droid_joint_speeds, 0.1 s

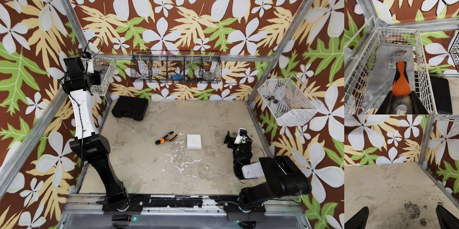R joints 5 86 8 70 20 0, 345 -325 130, 96 -24 -14, -24 -97 5, 95. L joints 20 116 138 -47 10 13, 534 472 412, 89 15 -43, 9 -98 -16, 28. Camera -116 60 885, 63 0 -78, 1 -100 0

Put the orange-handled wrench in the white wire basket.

[0.00, 0.00, 0.00, 0.00, 0.00, 0.00, 0.00, 0.01, 0.00, 0.00, -0.01, 0.01, 0.00, 0.73]
